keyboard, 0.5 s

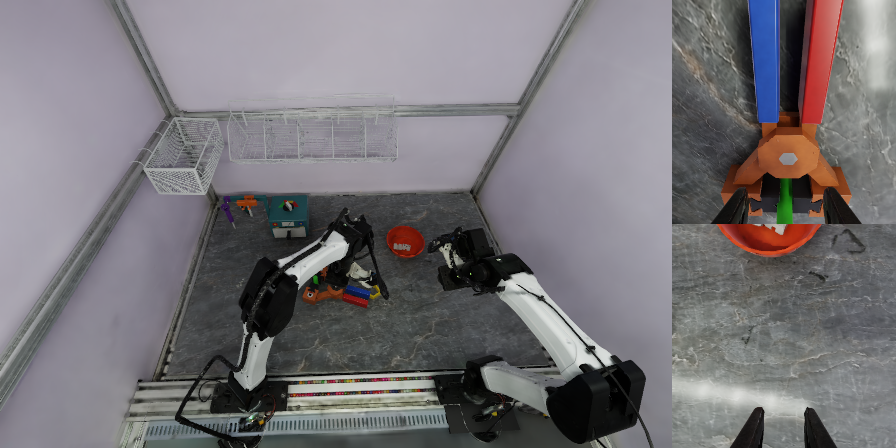R 322 728 380, -9 91 39, 98 0 21, 23. L 5 788 403, -9 100 3, -28 0 -96, 47. Camera 873, 0 78 63, 100 0 0

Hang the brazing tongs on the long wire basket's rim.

L> d2 f15 s2 e1 z25
